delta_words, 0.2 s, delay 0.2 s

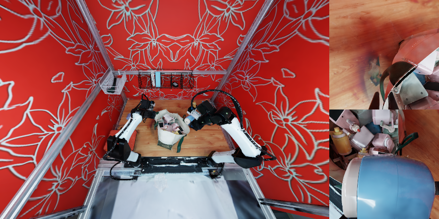R 212 577 347, -29 90 32, 74 0 67, 64. L -97 680 500, 31 81 50, 93 -15 -33, 10. Camera 879, 0 77 64, 100 -1 0

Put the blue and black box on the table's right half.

R right 25 down 7 away 123 tipaway 1 cw 15 tipleft 1 close 40 L left 4 down 1 ccw 1 tipleft 1 close 10
